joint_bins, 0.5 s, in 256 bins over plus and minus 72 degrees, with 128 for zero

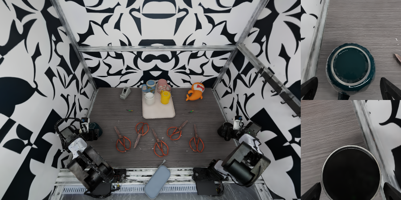R joints -48 73 36 -20 -22 -28, 251 -489 93, 63 -14 -77, -22 -97 0, 93. L joints 50 70 32 -16 33 40, 257 458 96, 73 0 -68, -2 -100 -1, 94. Camera -126 69 901, 63 -2 -78, -1 -100 1

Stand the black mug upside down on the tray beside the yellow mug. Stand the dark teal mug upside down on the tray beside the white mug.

132 135 130 129 129 129 255 122 136 129 131 127 126 255
